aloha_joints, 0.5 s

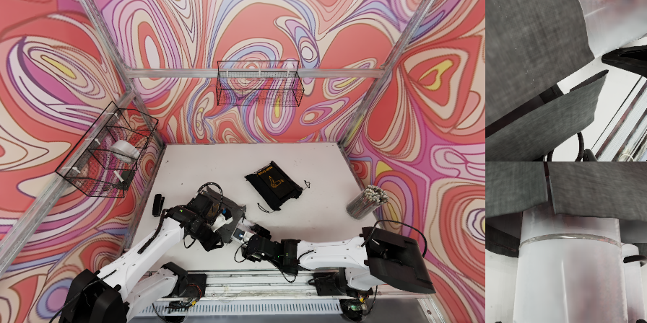R joints 76 92 39 4 22 0, 155 43 47, 52 50 -69, 83 -47 29, 78. L joints -26 65 39 -57 27 19, 130 156 76, -10 -46 -88, -70 -60 39, 22. Camera -60 62 799, 64 0 -77, -1 -100 -1
[-0.457, 1.128, 0.673, -0.997, 0.464, 0.326, 0.24, 1.331, 1.604, 0.681, 0.063, 0.389, 0.004, 0.85]

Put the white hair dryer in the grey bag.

[-0.457, 1.128, 0.673, -0.997, 0.464, 0.326, 0.00, 1.353, 1.542, 0.684, -0.037, 0.408, 0.026, 0.86]
